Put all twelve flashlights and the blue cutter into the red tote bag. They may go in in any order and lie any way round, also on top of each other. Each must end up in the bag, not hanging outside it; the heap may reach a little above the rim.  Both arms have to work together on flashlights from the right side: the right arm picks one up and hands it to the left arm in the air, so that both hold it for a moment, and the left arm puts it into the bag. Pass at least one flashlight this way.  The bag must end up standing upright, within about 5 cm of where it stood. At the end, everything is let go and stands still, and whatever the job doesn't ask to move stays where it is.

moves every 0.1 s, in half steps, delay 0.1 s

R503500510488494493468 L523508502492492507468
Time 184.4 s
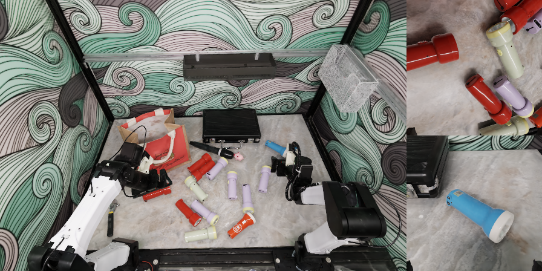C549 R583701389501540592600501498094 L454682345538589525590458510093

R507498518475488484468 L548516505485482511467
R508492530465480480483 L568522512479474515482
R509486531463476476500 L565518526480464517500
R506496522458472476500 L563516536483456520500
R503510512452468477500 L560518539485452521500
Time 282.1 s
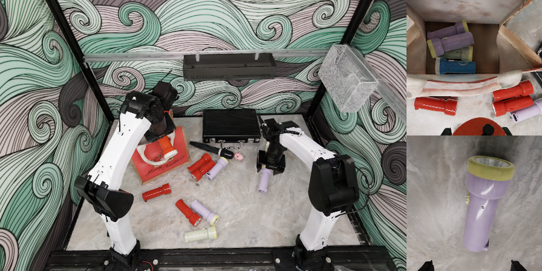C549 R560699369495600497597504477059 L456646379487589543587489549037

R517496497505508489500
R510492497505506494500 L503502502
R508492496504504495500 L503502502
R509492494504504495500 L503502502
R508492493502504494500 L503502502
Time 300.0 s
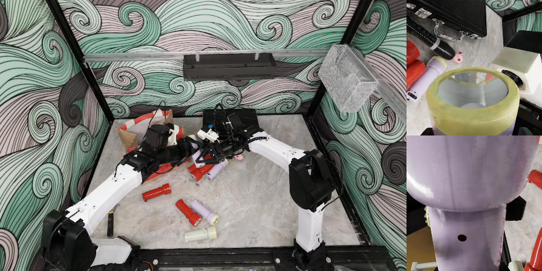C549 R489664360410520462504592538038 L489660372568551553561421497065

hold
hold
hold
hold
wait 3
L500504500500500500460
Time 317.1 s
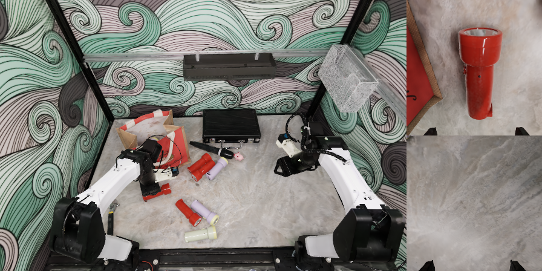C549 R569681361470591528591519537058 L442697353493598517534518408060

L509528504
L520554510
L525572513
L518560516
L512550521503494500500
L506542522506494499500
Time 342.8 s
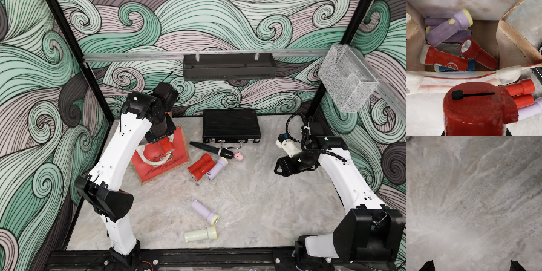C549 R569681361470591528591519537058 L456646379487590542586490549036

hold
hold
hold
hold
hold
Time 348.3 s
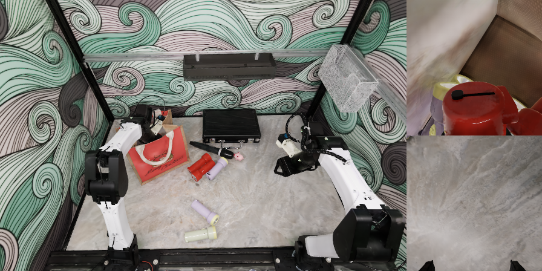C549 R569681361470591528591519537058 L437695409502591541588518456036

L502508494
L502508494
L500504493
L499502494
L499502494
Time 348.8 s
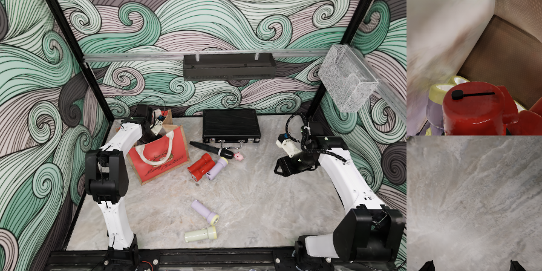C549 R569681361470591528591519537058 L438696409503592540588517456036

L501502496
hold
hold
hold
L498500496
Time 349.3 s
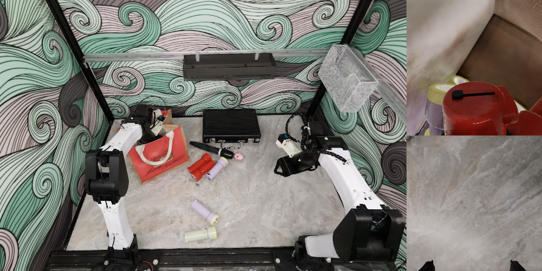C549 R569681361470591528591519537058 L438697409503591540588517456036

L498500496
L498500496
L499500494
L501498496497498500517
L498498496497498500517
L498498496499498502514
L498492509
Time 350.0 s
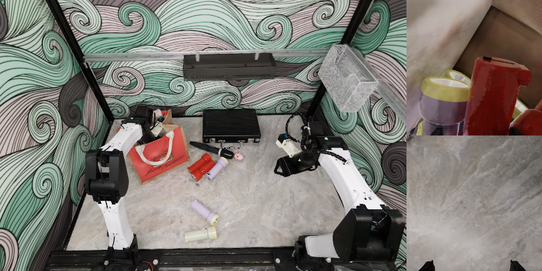C549 R569681361470591528591519537058 L437698406502593537588515456051

L501490516507500500500
L499490514507500500500
L504468515518490493500
L510448517529480484500
L516422519538472478500
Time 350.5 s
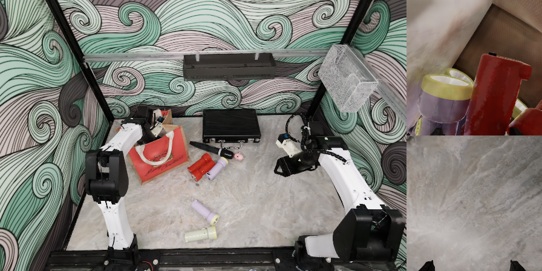C549 R569681361470591528591519537058 L437698406503592539590515460051

L523396527545468476500
L528362540548466475500
L529346541543464475500
L509336531534464478500
L489326519525464479500
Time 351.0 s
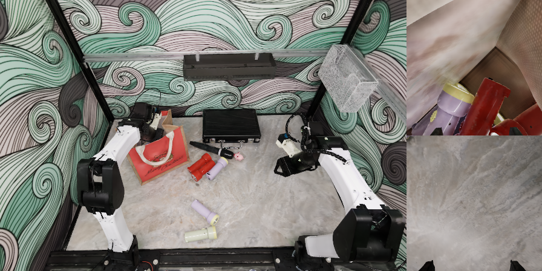C549 R569681361470591528591519537058 L442675412505580560598507482051

L483334475510462480500
L489348437498462479500
L506394410487464481500
L523436398481468481500
L535468402479472485500
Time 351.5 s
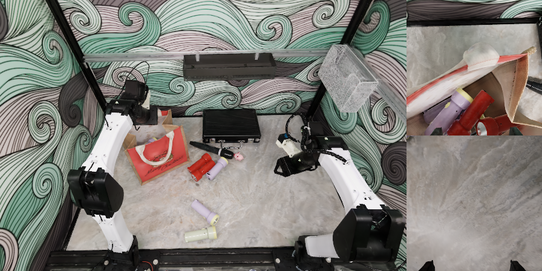C549 R569681361470591528591519537058 L442652405502579562600496502051

L541486406478472486500
L538488414482470487500
L536486420485472489500
L536490420488472489500
L536500420487470491500
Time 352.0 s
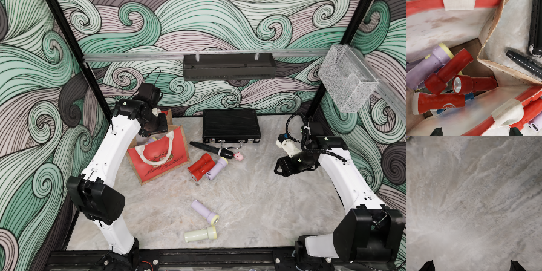C549 R569681361470591528591519537058 L454653390501587550598489516051

L537510423485470489500
L538520424484470491500
L536526427483470493500
L534528430485472494500
L534528430485470494500
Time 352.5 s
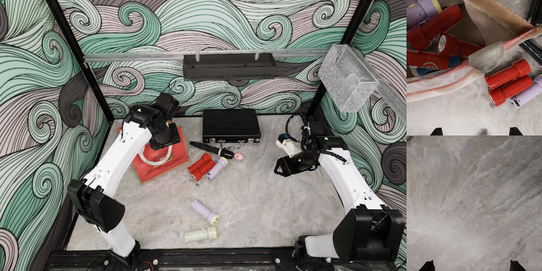C549 R569681361470591528591519537058 L465659376501592539594487530051

L532530432485470494500
L533530435485470494500
L532534436485470494500
L533536435485470494500
L533538435485472494500
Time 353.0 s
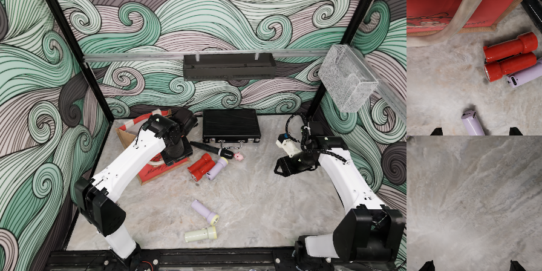C549 R569681361470591528591519537058 L474668364499596528588488545051

L534540436485472494509
L536540437485472494509
L538540441485474494505
L541544444485474494500
L543552445483474493500
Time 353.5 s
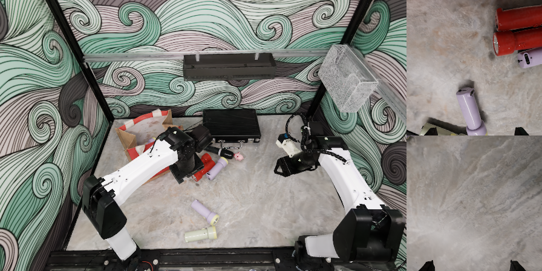C549 R569681361470591528591519537058 L483678351498598517580491559059

L542556446484474495500
L543562445482476497500
L543562448482476497500
L539560450481478499500
L529546464486482499500
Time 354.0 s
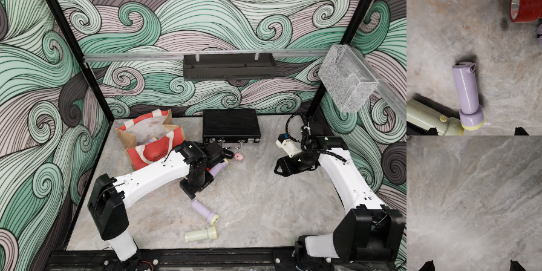C549 R569681361470591528591519537058 L491687342499600509573494568059

L522538469487484501500
L517534473490488500500
L516534472489490502500
L513532472490492503500
L509528477490492503500
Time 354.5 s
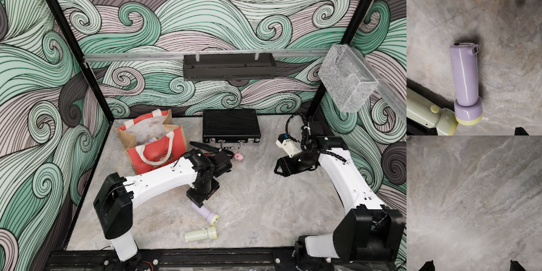C549 R569681361470591528591519537058 L495693337501600505568496573059

L505526479492494504500
L504524481491494506500
L504524481491496506500
L503524480491496506500
L501522481491496506500
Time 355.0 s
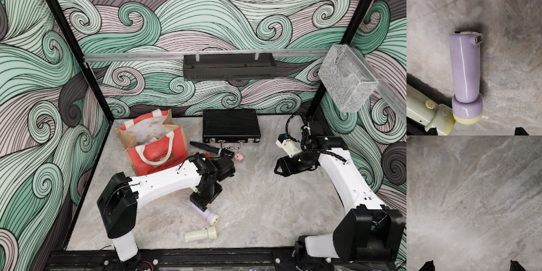C549 R569681361470591528591519537058 L497695335501600503565497576059

L497518483492498504500
L495514486494500505500
L493512490494500505500
L493508490495500506500
L493508490495500506500
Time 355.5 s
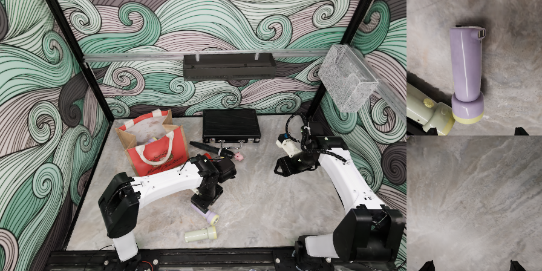C549 R569681361470591528591519537058 L498697334502600502564498577059

L493508490495500506500
L492508491495502506500
L490508493495500506500
L492504494496500505500
L494502495
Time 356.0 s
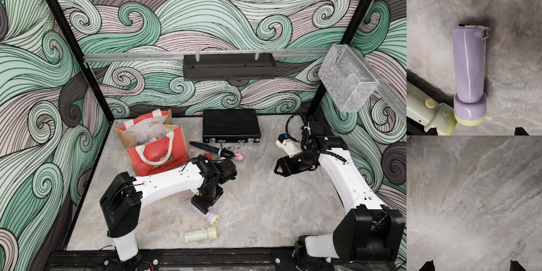C549 R569681361470591528591519537058 L498698334500600500564500577059

L497500498
hold
hold
hold
hold
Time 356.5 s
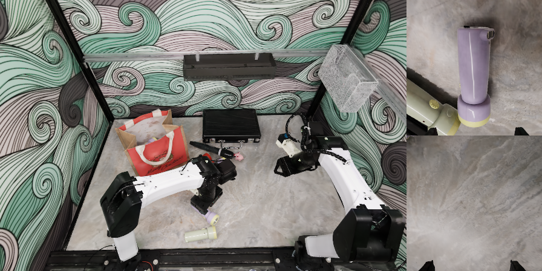C549 R569681361470591528591519537058 L497698333499600500564501577059

L490518507
L479538515
L472552522
L476552532502502494500
L492530531504504491500
L505528526507504490500
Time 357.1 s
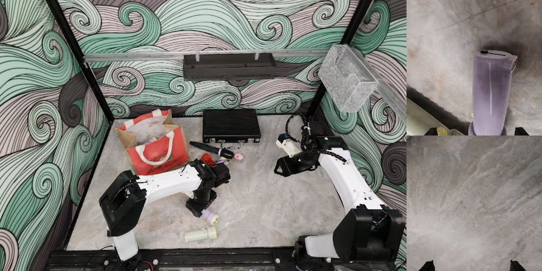C549 R569681361470591528591519537058 L490707334495600496563506577059

L513530519507504490500
L508536516506504492500
L507536515505504494500
L507528518505502494500
L511516518505502494500
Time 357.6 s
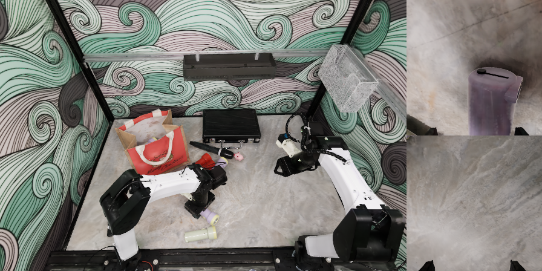C549 R569681361470591528591519537058 L490713335496600497564505577059

L510514517505502494500
L509514514505502494500
L506518512504502495500
L505520511
L506518512
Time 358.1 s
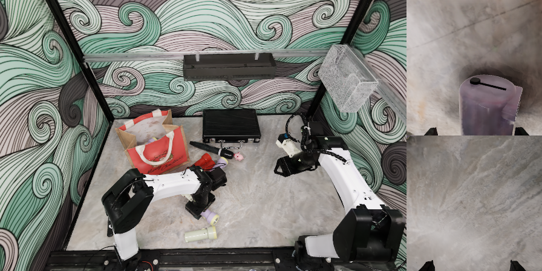C549 R569681361470591528591519537058 L491716335497600498564503576059

L506512512
L506504512
L505502511
L503502510
L503500510
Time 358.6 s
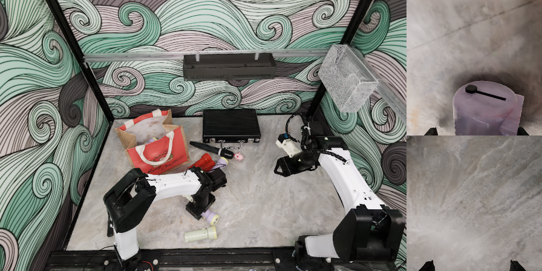C549 R569681361470591528591519537058 L491718336498600498565503576059

L502498507
L502498504
hold
hold
hold
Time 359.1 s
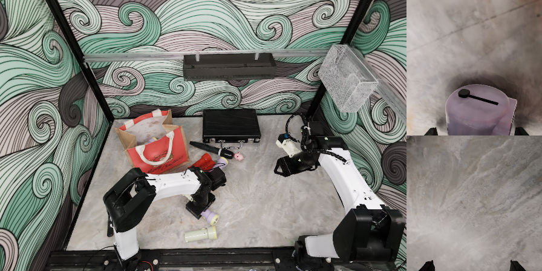C549 R569681361470591528591519537058 L491718337499600499565501576059

L500498500500500500460
L500498500500500500460
L500498500500500500476
L500498500500498500483
L500498500500500500483
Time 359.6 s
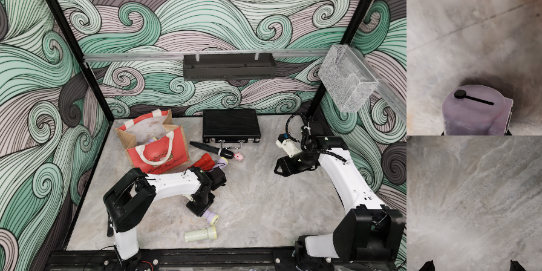C549 R569681361470591528591519537058 L491718337499600499565501576036

L500498500500500500483
L500462500
L500426500
L495388511504500501490
L487360521508504499490
L466354530512506501490
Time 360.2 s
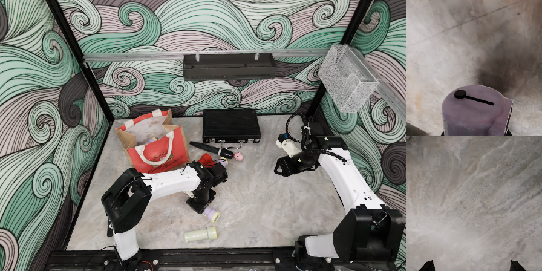C549 R569681361470591528591519537058 L492706339500600500565500576036

L448362537514510508490
L434374543515514513490
L430382548518516516490
L427386553520518517490
L423386558523520517490
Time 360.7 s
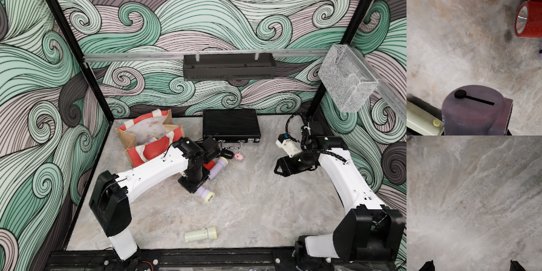C549 R569681361470591528591519537058 L484683350498600509568494573036

L421386564525522516490
L419390567527524517490
L418394569527524517490
L421398571527526520490
L420404575527526520490
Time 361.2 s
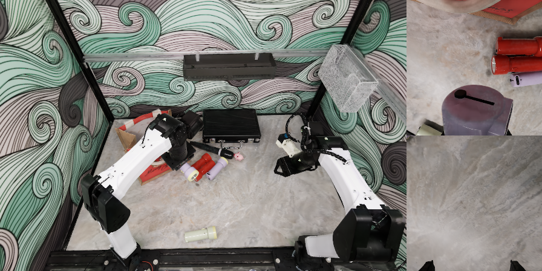C549 R569681361470591528591519537058 L470663364494597525575488565036

L422412579527526525490
L427424583524524525490
L431430584524524525490
L453454557517520520490
L475474531511514515490
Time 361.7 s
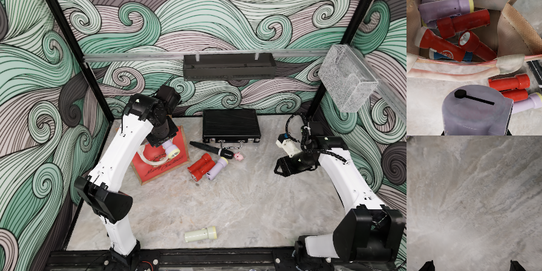C549 R569681361470591528591519537058 L456648378488591540583487554036

L493488512506510512490
L501490513507506508490
L502490514506504505490
L502488514508502503490
L503490512508502503490
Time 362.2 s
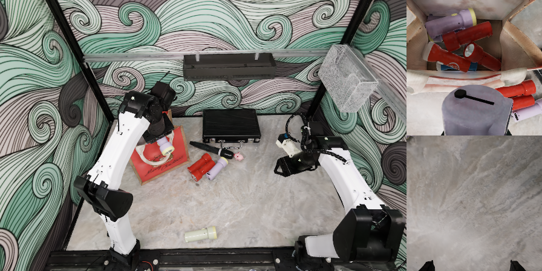C549 R569681361470591528591519537058 L455647379487590540585490551036

L502494507
L502496507
L502496507
L501498506
hold
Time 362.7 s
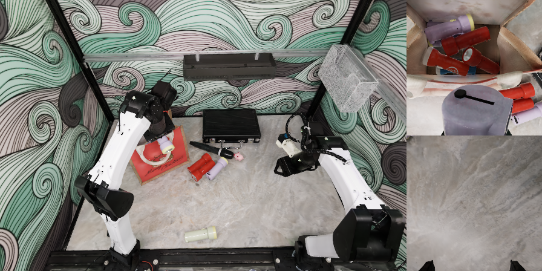C549 R569681361470591528591519537058 L455646380486589543586490550036

hold
hold
hold
hold
L483496523500504503490
L469492549502510507490
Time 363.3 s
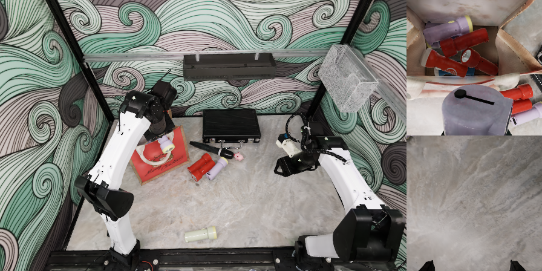C549 R569681361470591528591519537058 L455646381486589543586489550036

L459488569505514511490
L453496577504518515490
L458502578503524517490
L460504578503526517490
L462518576504528518490
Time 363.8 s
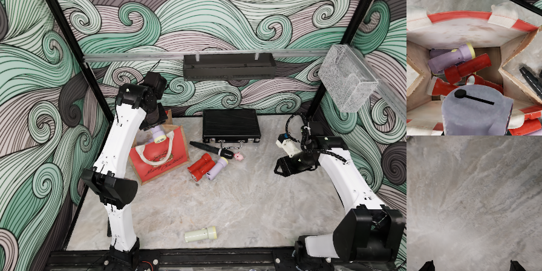C549 R569681361470591528591519537058 L446645395482586547590496543036

L464532573506530519490
L468540568506530519490
L476548559508530516490
L483544554513530512490
L488544543513530512490
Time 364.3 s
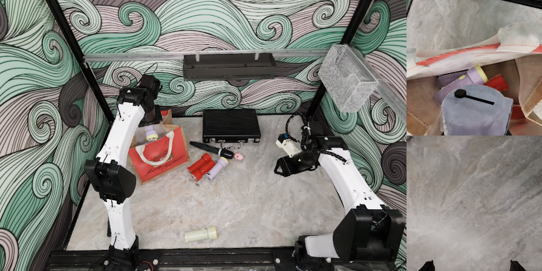C549 R569681361470591528591519537058 L438662406478586545596511526036

L498538533516528509490
L505534524516528505490
L509536514513526502490
L512538507507526500490
L514542501501528498490
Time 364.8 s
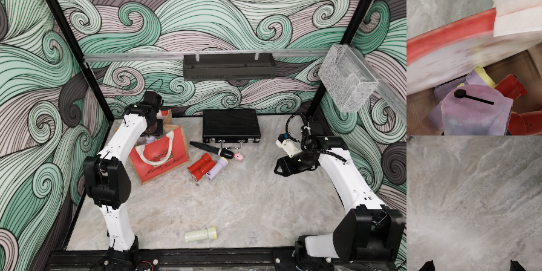C549 R569681361470591528591519537058 L438677407479586546598518512036

L515546493495528496490
L509546487488532493490
L506540485483532490490
L504526488485526489490
L508532486475528489490
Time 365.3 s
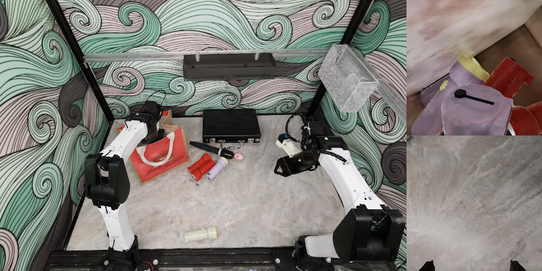C549 R569681361470591528591519537058 L438686405486590541598518495036

L514542481467530491490
L514540481469526492490
L513534479467526491490
L512524477467524491490
L510518480468524489490
